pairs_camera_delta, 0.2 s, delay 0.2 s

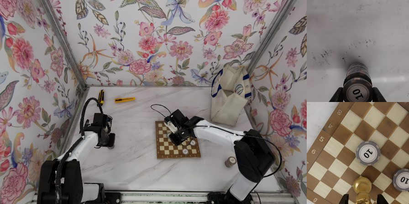R 120 202 893, -17 41 89, 79 -48 38, 37. L -243 215 884, 1 37 93, 100 6 -4, 38. Camera 888, 0 -64 -77

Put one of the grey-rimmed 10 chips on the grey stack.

R: position x=+2 y=+5 z=+4 rotation rx=-0.5 ry=+0.7 rz=+0.2 grip=-1 | L: position x=+0 y=+0 z=+5 rotation rx=-0.1 ry=+0.0 rz=+0.1 grip=-11
